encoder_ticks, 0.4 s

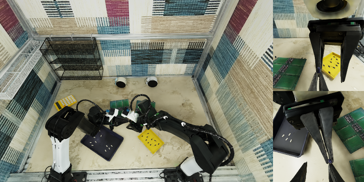R joints 37 85 50 -17 -26 -24, 255 -26 113, 18 68 -71, 94 -33 -8, 37. L joints -26 119 39 78 69 1, 279 -5 112, -8 -100 -1, -100 8 2, 3. Camera -127 -61 884, 63 -1 -77, -3 -100 -1
2474,3013,2622,1849,1758,1780,37,1748,3401,2496,2937,2831,2060,3

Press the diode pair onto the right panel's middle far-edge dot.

2463,3003,2642,1880,1761,1771,36,1748,3401,2496,2939,2831,2060,0
